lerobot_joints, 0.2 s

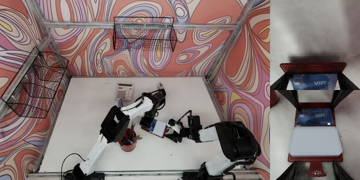R joints 6 95 21 17 -44 -46, 266 -162 13, 33 73 -60, 91 -42 0, 61. L joints -47 139 118 -70 -1 -112, 323 -36 28, 1 2 -100, 91 -42 0, 85. Camera -115 59 891, 63 -2 -77, -1 -100 1
{"right_j1.pos": 5.7, "right_j2.pos": 94.8, "right_j3.pos": 21.4, "right_j4.pos": 16.8, "right_j5.pos": -43.7, "right_j6.pos": -46.3, "right_grip.pos": 65, "left_j1.pos": -47.0, "left_j2.pos": 139.2, "left_j3.pos": 118.4, "left_j4.pos": -69.7, "left_j5.pos": -1.4, "left_j6.pos": -111.9, "left_grip.pos": 90}

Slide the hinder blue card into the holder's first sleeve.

{"right_j1.pos": 5.7, "right_j2.pos": 94.8, "right_j3.pos": 21.4, "right_j4.pos": 16.9, "right_j5.pos": -43.7, "right_j6.pos": -46.3, "right_grip.pos": 64, "left_j1.pos": -47.0, "left_j2.pos": 139.4, "left_j3.pos": 118.3, "left_j4.pos": -69.3, "left_j5.pos": -1.4, "left_j6.pos": -111.9, "left_grip.pos": 86}
